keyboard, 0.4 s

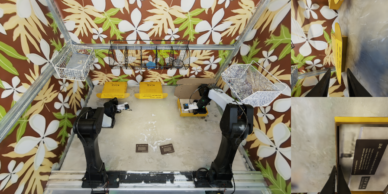R 371 742 455, -10 100 -1, 0 1 100, 3. L -237 739 566, 0 27 96, 0 96 -27, 39. Camera 802, 0 77 63, 100 0 0

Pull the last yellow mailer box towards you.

R> a4 s2 x3 L> d3 r1 s1 e1 l1
